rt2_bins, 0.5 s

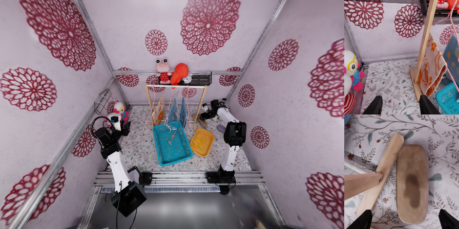R 491 -260 105, 34 26 -90, 38 -92 -12, 82. L 299 378 300, 96 -20 -19, -20 -98 2, 49. Camera -112 56 891, 63 0 -77, 0 -100 0

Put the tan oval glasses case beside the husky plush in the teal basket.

0 128 128 128 128 129 128 28 129 129 127 128 128 130 119
